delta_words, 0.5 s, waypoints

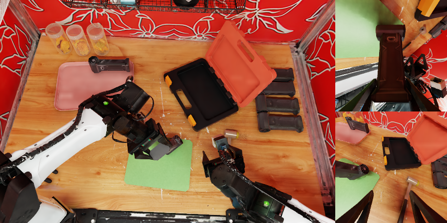R 163 739 201, -18 55 82, 95 -12 29, 73. L -9 707 195, 65 70 -29, 73 -49 48, 62. Camera 852, 1 91 41, 100 -2 0

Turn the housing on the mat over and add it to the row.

R left 71 up 47 near 7 tipaway 18 ccw 36 tipright 10 open 1 L right 20 up 49 away 38 tipnear 16 ccw 9 tipright 10 close 40
